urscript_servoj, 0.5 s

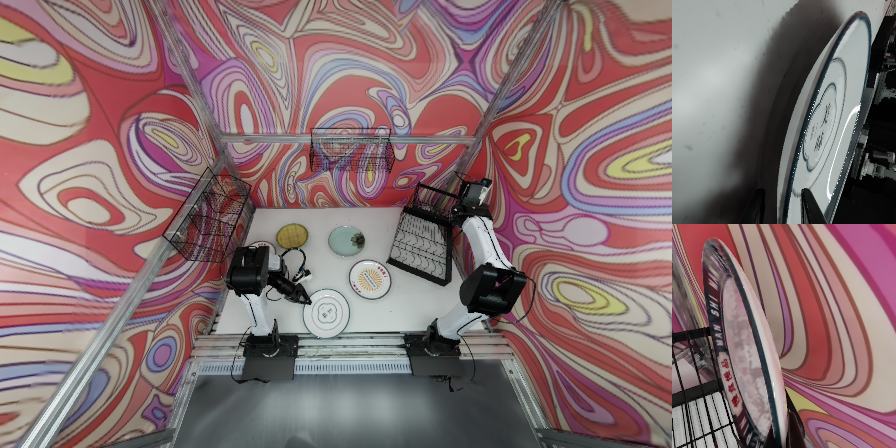R joints -12 98 94 -29 38 12, 441 -510 322, 51 -75 -43, -77 -61 16, 5. L joints 2 111 44 -57 48 43, 163 182 20, -36 -75 -55, -24 -50 83, 22. Camera -120 63 892, 64 -1 -77, 0 -100 0
servoj([-0.2143, 1.7049, 1.6324, -0.5067, 0.6575, 0.2124]) # right
rq_move(240) # right
servoj([0.0300, 1.9315, 0.7628, -0.9995, 0.8387, 0.7544]) # left
rq_move(195) # left

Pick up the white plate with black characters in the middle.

servoj([-0.2057, 1.7004, 1.5847, -0.4762, 0.6813, 0.2180]) # right
rq_move(188) # right
servoj([0.0116, 1.9013, 0.7597, -1.0821, 0.8601, 0.7228]) # left
rq_move(255) # left
